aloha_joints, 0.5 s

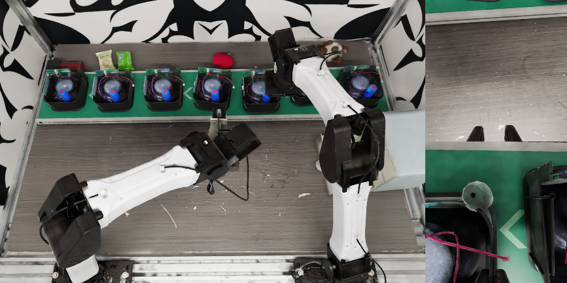R joints 14 129 112 -55 7 13, 501 -204 83, 30 -5 -95, -1 -100 4, 3. L joints -57 109 88 -51 -23 -49, 288 -20 128, 48 -3 -88, -7 -100 0, 16. Camera -17 -20 881, 41 2 -91, -1 -100 -2
[-0.994, 1.900, 1.537, -0.884, -0.396, -0.859, 0.19, 0.247, 2.256, 1.952, -0.969, 0.121, 0.223, 0.03]

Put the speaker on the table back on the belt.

[-0.994, 1.900, 1.537, -0.883, -0.396, -0.859, 0.20, 0.234, 2.257, 1.929, -0.883, 0.091, 0.208, 0.00]
